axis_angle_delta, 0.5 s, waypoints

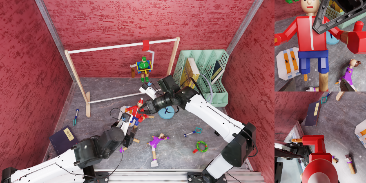R 262 40 276, -5 81 -59, 65 -42 -63, 26. L 187 94 250, 74 -50 -45, -55 -84 4, 61. Camera -119 73 890, 63 -1 -77, 0 -100 2

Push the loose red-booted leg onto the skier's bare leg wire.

right position: 7.3 -5.7 1.9; rotation: 0.52 0.40 -0.75 17.8; gripper: 0.0
left position: 1.0 -0.8 1.1; rotation: 0.68 0.18 -0.71 22.2; gripper: 5.6
